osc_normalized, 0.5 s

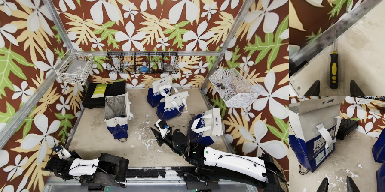R 199 -29 228, 72 65 -23, 67 -74 2, 27. L 98 497 42, 49 50 -71, 73 -69 2, 43. Camera -97 26 839, 66 0 -75, -1 -100 -1

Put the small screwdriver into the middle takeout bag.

[0.000, 0.000, 0.000, 0.000, 0.000, 0.000, 0.42, 0.010, 0.012, -0.088, 0.003, 0.009, -0.006, 0.12]
